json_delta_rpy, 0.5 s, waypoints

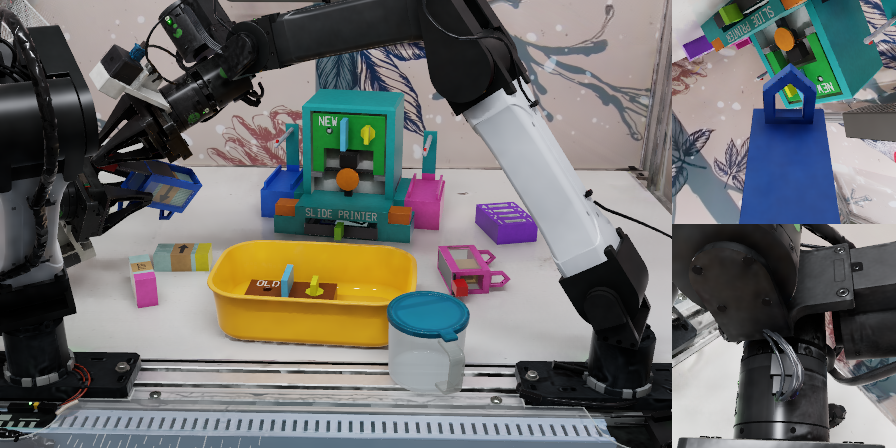R 161 268 205, -35 82 -46, 71 55 45, 14. L 217 249 139, 64 -75 -14, 72 53 45, 34. Camera -704 -27 467, 93 2 -37, 3 -100 0

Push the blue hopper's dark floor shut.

{"right": {"position": {"x": 20.4, "y": -20.7, "z": -18.0}, "rotation": {"roll": -2.5, "pitch": -1.5, "yaw": -1.0}, "grip": 0.00}, "left": {"position": {"x": -1.1, "y": -1.9, "z": 1.1}, "rotation": {"roll": -1.0, "pitch": 0.3, "yaw": -0.2}, "grip": 0.21}}
